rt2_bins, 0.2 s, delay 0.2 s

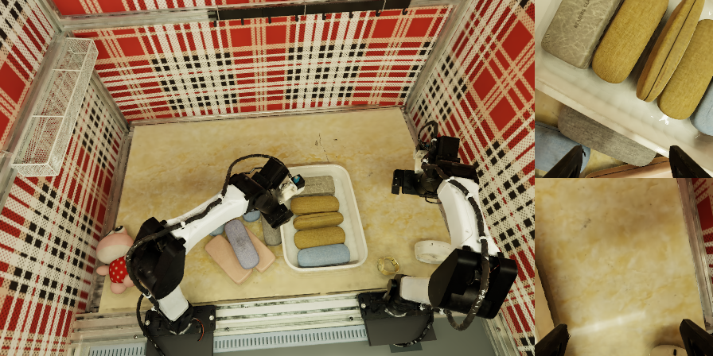R 297 -390 167, 39 -9 -92, -22 -98 0, 92. L 269 1 129, 16 -36 -92, -88 -47 3, 72. Camera -115 46 977, 51 -2 -86, -7 -100 -2

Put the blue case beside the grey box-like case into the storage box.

0 128 128 128 128 128 128 0 130 150 128 125 125 152 34
